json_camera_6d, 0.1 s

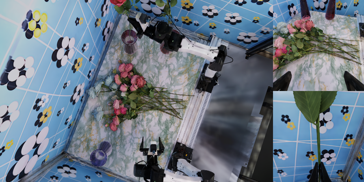R -31 -355 822, -87 -49 1, 49 -87 0, 3. L 88 285 974, 1 -85 53, 100 1 0, 92. Camera 1210, 0 -6 -100
{"right": {"position": [-0.031, -0.355, 0.822], "rotation": [-0.012, -0.002, -1.000, 0.494, -0.869, -0.004], "gripper": 0.003}, "left": {"position": [0.088, 0.285, 0.974], "rotation": [0.004, -0.525, -0.851, 1.000, 0.011, -0.002], "gripper": 0.092}}

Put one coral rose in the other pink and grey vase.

{"right": {"position": [-0.027, -0.354, 0.836], "rotation": [0.009, -0.016, -1.000, 0.488, -0.873, 0.018], "gripper": 0.000}, "left": {"position": [0.088, 0.285, 0.975], "rotation": [0.004, -0.527, -0.850, 1.000, 0.011, -0.002], "gripper": 0.093}}
